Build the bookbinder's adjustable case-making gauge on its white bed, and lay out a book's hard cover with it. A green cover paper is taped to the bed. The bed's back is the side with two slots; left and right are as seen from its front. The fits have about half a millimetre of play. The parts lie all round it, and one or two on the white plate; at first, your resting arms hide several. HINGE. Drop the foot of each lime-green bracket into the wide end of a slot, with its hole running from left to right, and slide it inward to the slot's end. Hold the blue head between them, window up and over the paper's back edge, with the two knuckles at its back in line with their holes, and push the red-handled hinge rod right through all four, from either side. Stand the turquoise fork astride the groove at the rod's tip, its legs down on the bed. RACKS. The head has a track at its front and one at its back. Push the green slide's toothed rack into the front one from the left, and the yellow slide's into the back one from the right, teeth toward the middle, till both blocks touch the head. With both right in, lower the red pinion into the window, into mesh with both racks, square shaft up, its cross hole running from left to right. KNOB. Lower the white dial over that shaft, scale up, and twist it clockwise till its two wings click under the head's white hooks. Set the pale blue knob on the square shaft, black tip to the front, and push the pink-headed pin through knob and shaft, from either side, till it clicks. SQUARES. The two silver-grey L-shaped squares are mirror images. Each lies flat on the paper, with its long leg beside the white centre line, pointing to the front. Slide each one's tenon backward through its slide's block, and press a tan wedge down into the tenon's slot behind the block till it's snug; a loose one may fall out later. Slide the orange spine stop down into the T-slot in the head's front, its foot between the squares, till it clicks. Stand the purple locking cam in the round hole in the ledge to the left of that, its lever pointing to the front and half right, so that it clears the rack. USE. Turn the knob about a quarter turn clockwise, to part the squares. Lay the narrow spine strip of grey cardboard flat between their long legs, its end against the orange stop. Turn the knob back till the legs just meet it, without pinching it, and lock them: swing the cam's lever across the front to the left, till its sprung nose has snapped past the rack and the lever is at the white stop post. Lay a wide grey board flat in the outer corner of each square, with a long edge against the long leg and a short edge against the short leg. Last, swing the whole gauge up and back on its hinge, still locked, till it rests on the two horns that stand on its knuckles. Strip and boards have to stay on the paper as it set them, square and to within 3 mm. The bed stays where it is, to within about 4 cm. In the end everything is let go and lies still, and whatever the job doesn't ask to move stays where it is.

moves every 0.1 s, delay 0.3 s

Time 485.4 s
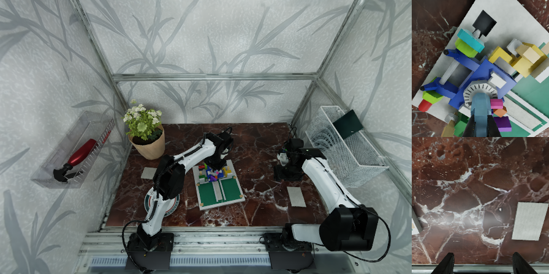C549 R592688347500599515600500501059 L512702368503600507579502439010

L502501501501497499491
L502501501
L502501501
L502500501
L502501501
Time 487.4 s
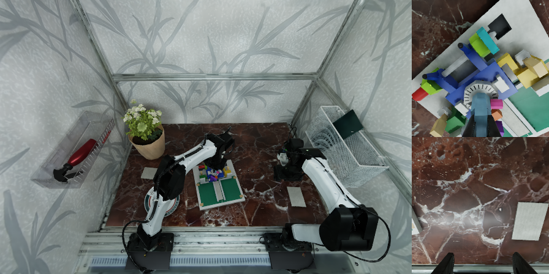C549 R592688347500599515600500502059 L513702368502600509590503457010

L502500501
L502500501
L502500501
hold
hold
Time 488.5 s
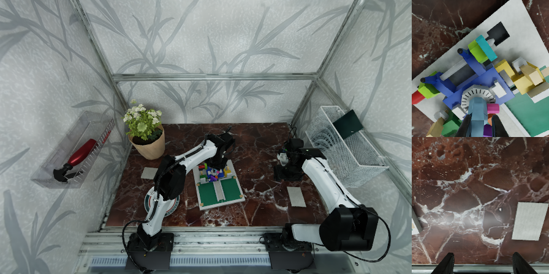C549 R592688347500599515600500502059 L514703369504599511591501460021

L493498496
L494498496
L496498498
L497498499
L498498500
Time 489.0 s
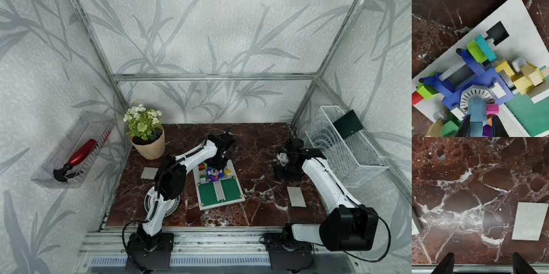C549 R592688347500599515600500502059 L514703368503599510591502459021

L499498500
L500498500
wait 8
L498495498500501500500
L496491496499501501500
L496484494498499501500
L496478494498498501500
L498474495499492500500
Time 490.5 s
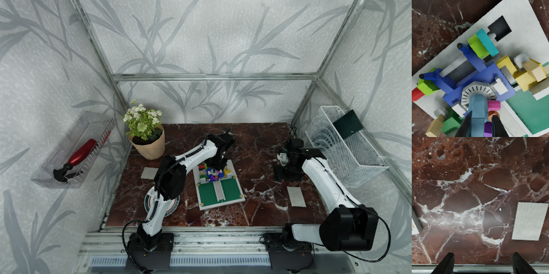C549 R592688347500599515600500502059 L513703368502600509591502459021

L498474495499485499500
L497478493498475499500
L498481493498468498500
L499484489497459497500
L500485486497452497500
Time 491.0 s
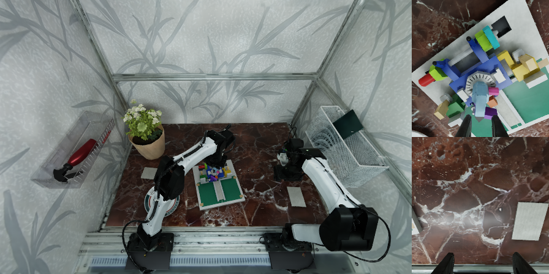C549 R592688347500599515600500502059 L512695367501600508595502469021

L501488483497448496500
L502488483497447496500
L502492482497447496507
L501497482496447496507
L501504482495448496500
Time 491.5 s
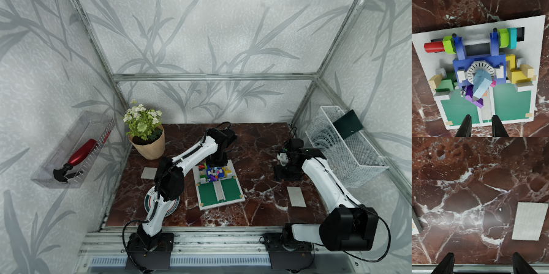C549 R592688347500599515600500502059 L513691364500600507599499516021

L502509482495448496500
L503514487496454496500
L504516492497459495500
L502519495497474497500
L499520495498487499500
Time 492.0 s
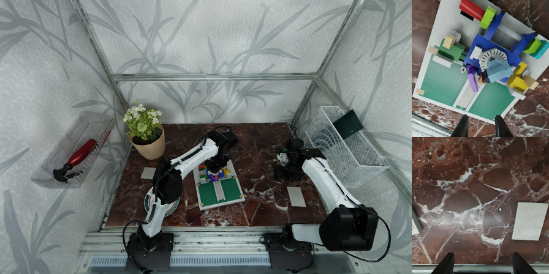C549 R592688347500599515600500502059 L513692357500600503568498573027

L499513496498495500500
L500507498
hold
hold
hold
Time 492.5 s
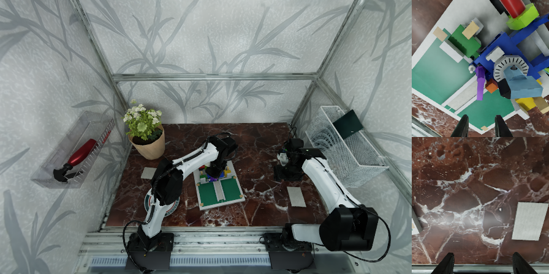C549 R592688347500599515600500502059 L513698355500600501553499585027

L500501498
L500501498
hold
hold
hold
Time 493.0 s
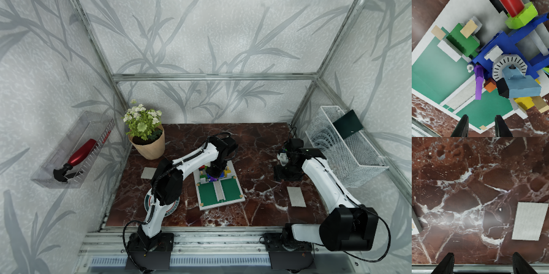C549 R592688347500599515600500502059 L514698355501600501552499585027

L501506501501502500500
L502511503501504500500
L502518503501506500500
L503521503501507500500
L501523502501505501500
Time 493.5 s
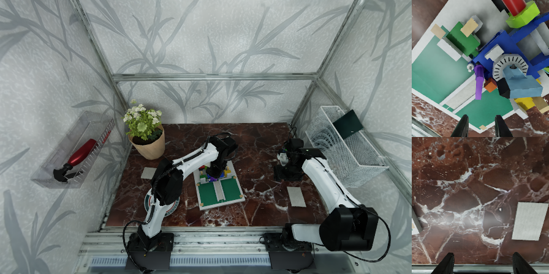C549 R592688347500599515600500502059 L514699355501600501552499586027

L501522502500503501500
L500519501
L499517500499502502500
L498514500499502503500
L499511500499502502500
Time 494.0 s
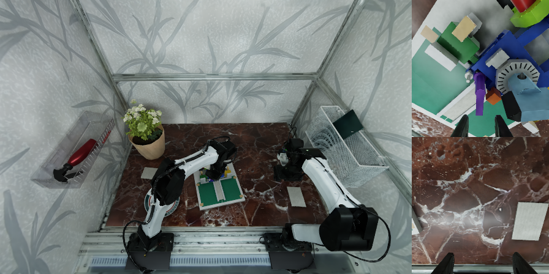C549 R592688347500599515600500502059 L514705355502600501554498584027

L499510500499502502500
L499510500499502502500
L498510500499502503500
L498510500499502503500
L498509500499502503500
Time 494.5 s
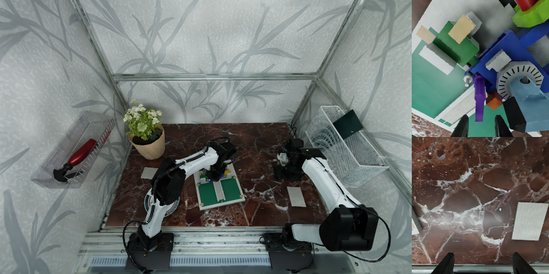C549 R592688347500599515600500502059 L514706355502600501554498584027

L498509500499502503500
L498507500
L499503500
hold
hold
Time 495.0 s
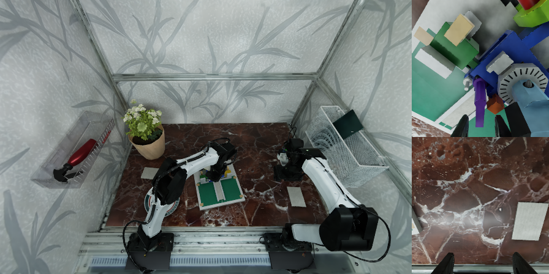C549 R592688347500599515600500502059 L513708355500600500556500583027

hold
hold
hold
L500499500500499500473
L500499500500499500473
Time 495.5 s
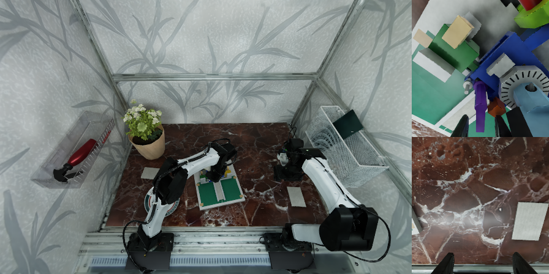C549 R592688347500599515600500502059 L513709355499600500556500583027

L500499500500499499489
L500499500500500500494
L500499500500500500494
L500499500500500500494
hold
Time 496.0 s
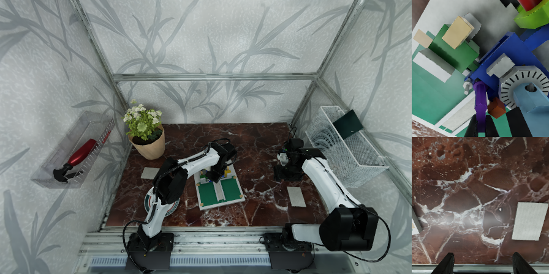C549 R592688347500599515600500502059 L513709355499600500556500583007

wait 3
L500499500500507499494
L500499499500515499494
L499500498500520499494
L499500498500523499494
L498500498501523499494
L498500498501523498494
L498500498501522498494
L498500498501522498494
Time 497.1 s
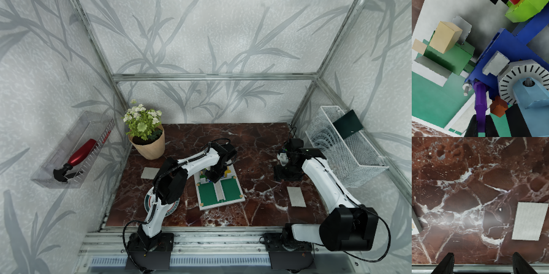C549 R592688347500599515600500502059 L512709354498600499569502572007

L498500498501522498494
L497500499501522498494
L497500499501522498494
L497500499501521498494
L497500499501521498494
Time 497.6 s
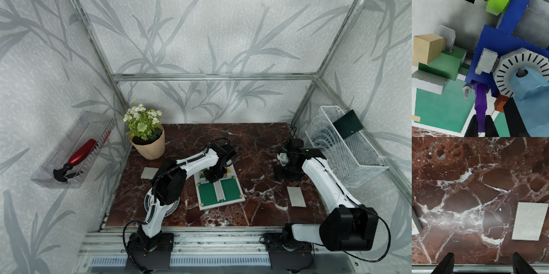C549 R592688347500599515600500502059 L511709353498600500585502552007

L497500499500521497494
L498500499500522497494
L497500499500522497494
L497500499500522497494
L497500499500522497494
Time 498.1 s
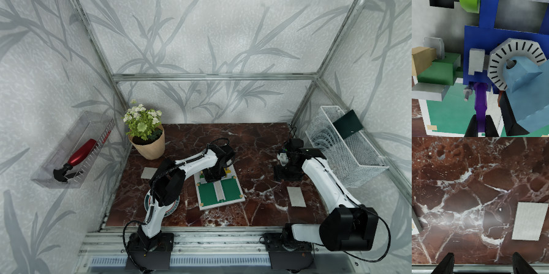C549 R592688347500599515600500502059 L510709353497600500596503529007

L497500500500522497494
L497500500500522497494
L496500499500522498494
L496500500500522498494
L496500500499521498494
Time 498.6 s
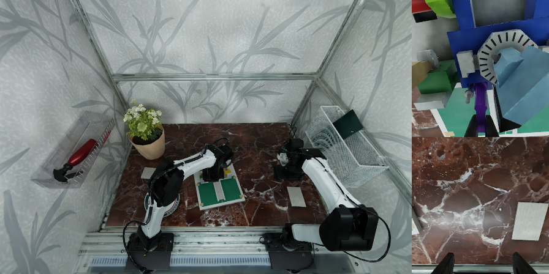C549 R592688347500599515600500502059 L508708353497600501600503502007

L496500500499521497494
L496500500499521497494
L496501500500522497494
L496501501500522497494
L496501501500523498494
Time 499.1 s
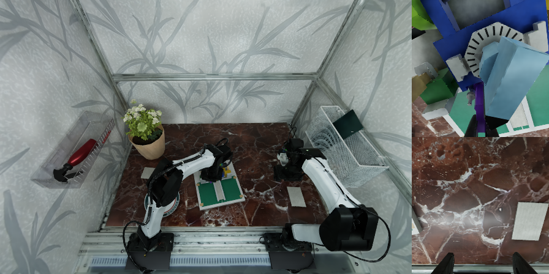C549 R592688347500599515600500502059 L507708353496600501597504478007

L496500501499524498494
L495500502499525498494
L496501501500519497494
L496501501500513497494
L497501500500507497494
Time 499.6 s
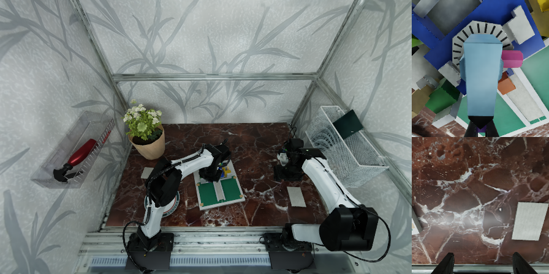C549 R592688347500599515600500502059 L505708353497600501589504455007

L498500500499504497494
L498501500499502497494
hold
hold
L499500500499500498514
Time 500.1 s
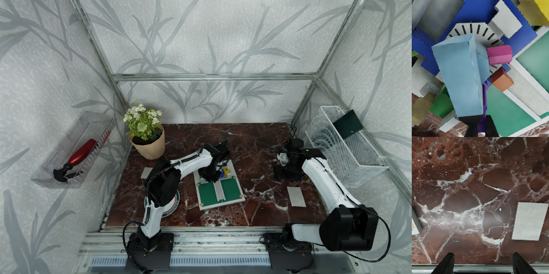C549 R592688347500599515600500502059 L505708354497600501582503443007

L499500500500500498511
L499500500500500499508
L502498501
L505495503
L505495503
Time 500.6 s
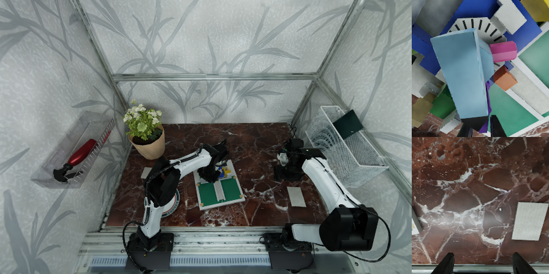C549 R592688347500599515600500502059 L503709353497600500582502443018

L504495503
L504495502
L503495502
L503495502
L503496502
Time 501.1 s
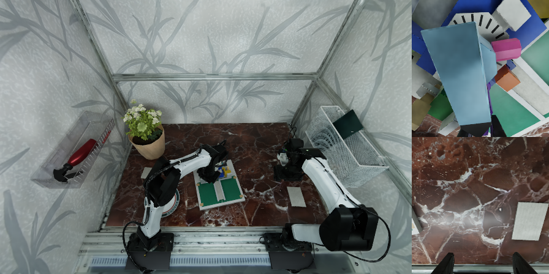C549 R592688347500599515600500502059 L503710353498600500582502443018

L502497501
hold
hold
hold
hold
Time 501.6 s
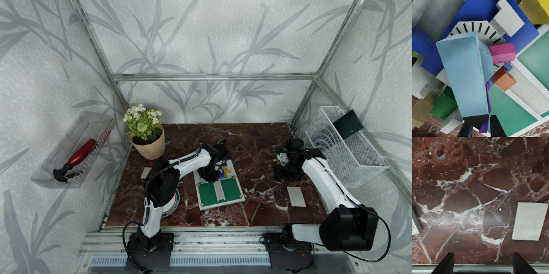C549 R592688347500599515600500502059 L504709354499600501582501443018

L498497498499500501500
L497494497
L496489495498499502500
L494485494497498503500
L492479497497493502500
L490475500498488502500
L481481514498475501500
L471489529498463500500
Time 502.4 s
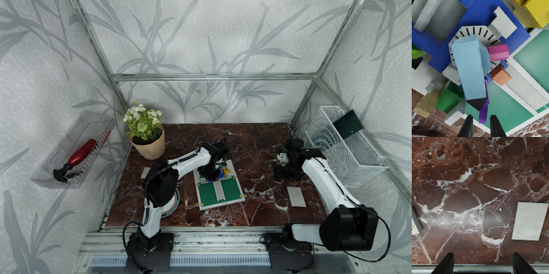C549 R592688347500599515600500502059 L505705355499600501582501443018

L463501537498455500500
L463512537497453501500
L468524536496455501483
L472532537496457500483
L477545531496466501494
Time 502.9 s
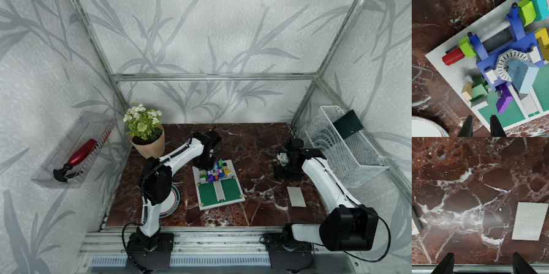C549 R592688347500599515600500502059 L496696366503600505598498481018

L483552524497474501500
L490548510496486502500
L492545497493494503500
L494535493493497503500
L494527494494498503500
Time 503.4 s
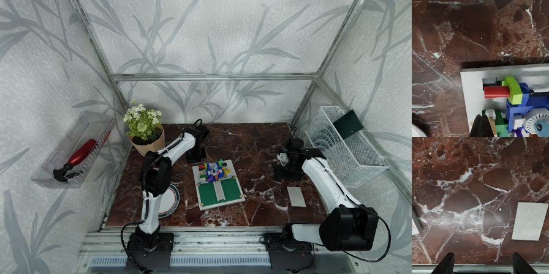C549 R592688347500599515600500502059 L488705378502600505598497520000

L494523495495498503500
L494522495495498503500
L494522494494498503500
L494522494494498503500
L494520494495498503500
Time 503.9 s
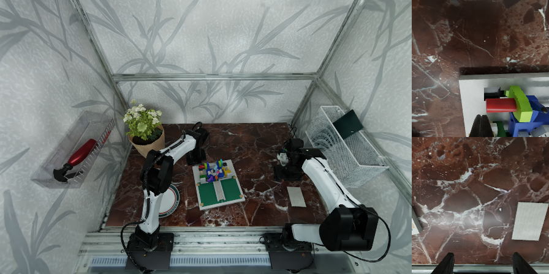C549 R592688347500599515600500502059 L487708377502600504598497520000

L495513495496498502500
L498504499
hold
L500498501
L501498501
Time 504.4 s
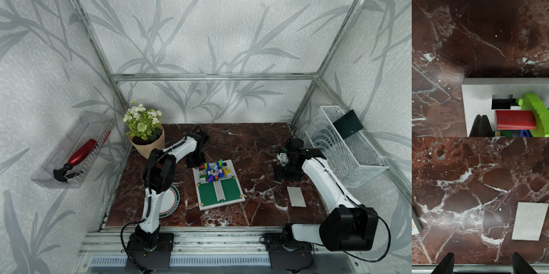C549 R592688347500599515600500502059 L486714375499600499598501522000

L501498501
L501498501
L501498501
L501498501
hold
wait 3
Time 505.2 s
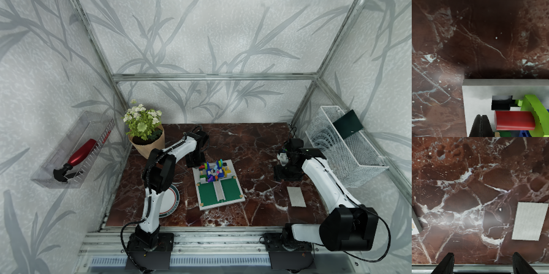C549 R592688347500599515600500502059 L486714376499600500597501522000

hold
L503500500
L505500499
L509500500
L511501500
L509501500
L507501497499502500500
L504501495
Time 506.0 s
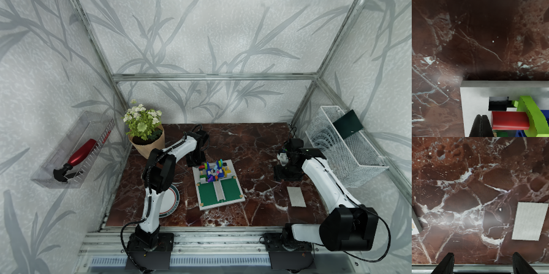C549 R592688347500599515600500502059 L487713378500600501597500523000

L503501496
L503501496
L503501496
L503501496
L502501496
L502501497
L501501498
L501501498
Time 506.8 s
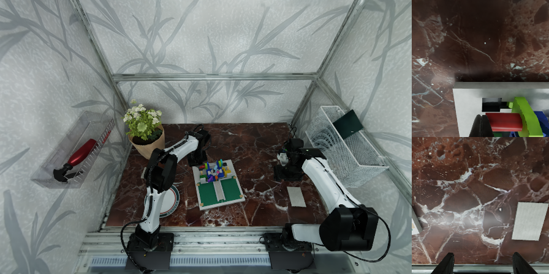C549 R592688347500599515600500502059 L488714378500600501597500523000

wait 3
L501501499
L502500500
L502500501
L503500502
L503500502
L503499503
L503498504
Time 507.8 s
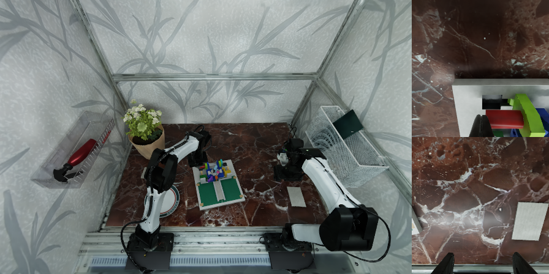C549 R592688347500599515600500502059 L489714376499600499598501522000

L502498504
L502498505
L503498504
L502498504
L502498504
L502498504
L502498504
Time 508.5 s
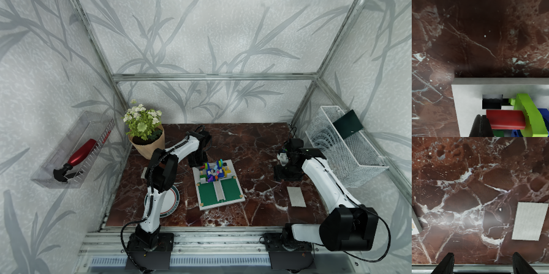C549 R592688347500599515600500502059 L489714376499600498598501522000

L502499503
L502499503
L502499503
L501499503
L501499502
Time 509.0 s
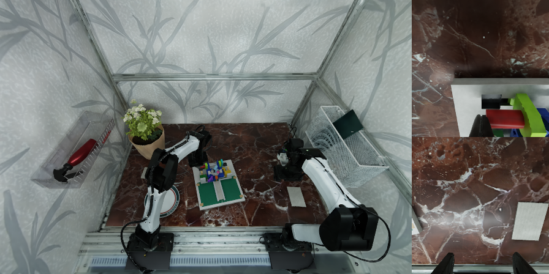C549 R592688347500599515600500502059 L489714377499600499598501522000

L501500502
L501500502
L501500502
L501500502
L501500502
L501500502
L502499502502499499500
L503499502
L503499502
L504499501502500498500
L503499501
L503499501
L504499500
L504498500
L504498500
L504496500
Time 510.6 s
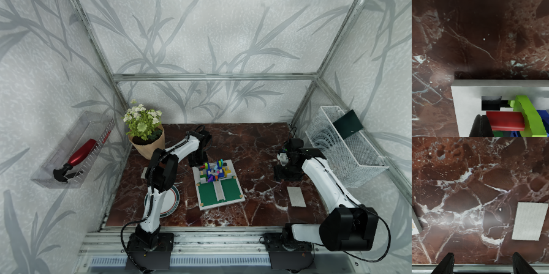C549 R592688347500599515600500502059 L489714377499600499598501522000

L504496500
L504496500
L504496500
L504496500
L504496500
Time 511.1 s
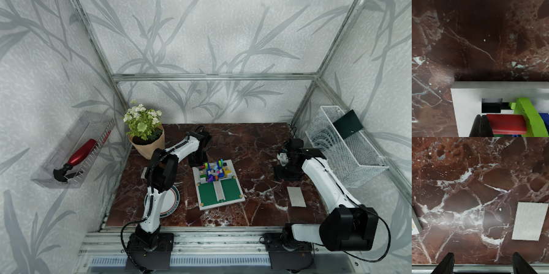C549 R592688347500599515600500502059 L489715377499600500598501522000

L503496500
L503496500
L503497500
L503498500
L503499499
L503499499
L503499499
L503500499
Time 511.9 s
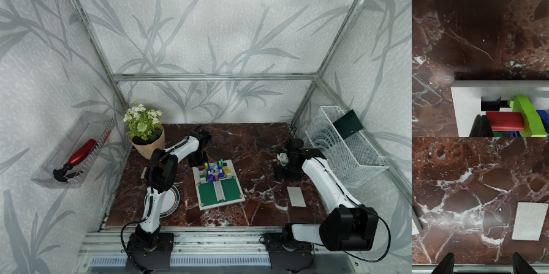C549 R592688347500599515600500502059 L489714377499600501597500522000

L502499500
L502499499
L502499499
L502500500
L502500500
L502500500
L502500500
R509504502508496500500 L499497498499500500500
R519508503515492500500 L497494497
R534515495525490500500 L492488495498499501500
R543516490533488499500 L486484493497498502500
R551518487537489497532 L481473494500491506500
R555518488539490493532 L471465494502484512500
R551525493532495493518 L444465494505471520500
R544533495526498493500 L421468493507462525500
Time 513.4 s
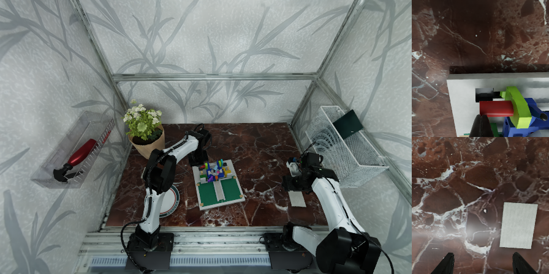C549 R607696338499593537600500501073 L493708377508600502597492523000

R523528504516497497500 L399483491508456530540
R509523508508498499500 L385499489507452532540
R501509511505496499500 L379512489506450533540
R498502508504497499500 L382514490506451533540
R498499506504498500500 L387514491508452533540
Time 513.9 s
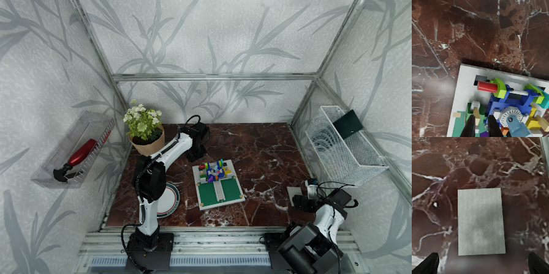C549 R622712330504584555600501492091 L482693377500598518583490554039

R496500504503498501500 L389512491509453532527
R496500504503498501500 L388516490508454532511
R496500504503498501500 L386519489507455531500
R496500504503498501500 L394528486503462529500
R496500504503498501500 L405536482499468527500
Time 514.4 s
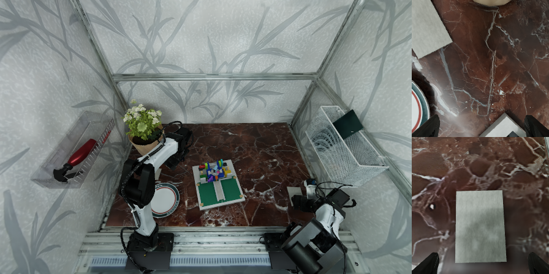C549 R622712331504583556600499494091 L456698376476595522548492587089

R497500503502498501500 L427536476492480524500
R498500503 L445535471485489521500
R499500502 L458524471484494519500
L462514472484495518500
L462510472484495518500
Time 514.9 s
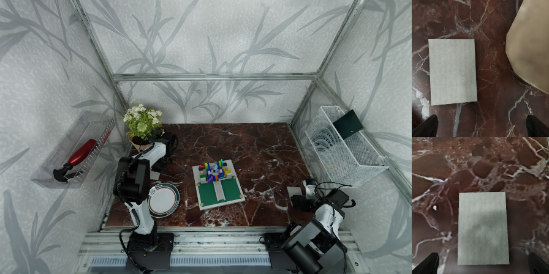C549 R621712332503582557600500495091 L433708378458589519513485598091

L462510471484495518500
L462510471484495518500
L462510471484495518500
L465509471484496517500
L473503475487498515500
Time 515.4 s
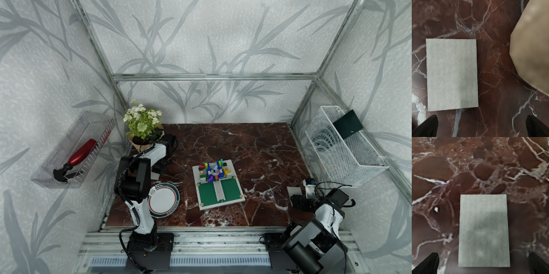C549 R621712332502581558600500496091 L431711378457588519512485598091

L481496481490499513500
L486493487493500511500
L489493492496500509500
L493495496498500506500
L496496499499500504500
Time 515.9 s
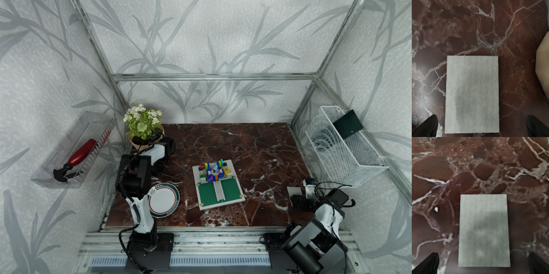C549 R621712332502581558600500496091 L425714372449586508509496600091

L499498501
L500499502
L502499503
L502499504
L502499504
